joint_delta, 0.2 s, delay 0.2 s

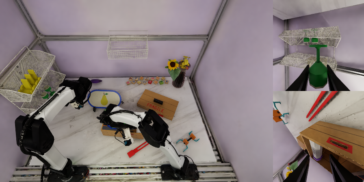R joints 58 127 102 -90 30 -114, 239 -60 97, 23 -58 -78, 10 81 -57, 49. L joints -15 98 86 -74 -68 95, 347 371 266, 27 89 -37, -96 28 -1, 39. Camera -125 -61 881, 63 -2 -77, -2 -100 0

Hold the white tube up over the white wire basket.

R500500497490501502499 L500500500502500500490
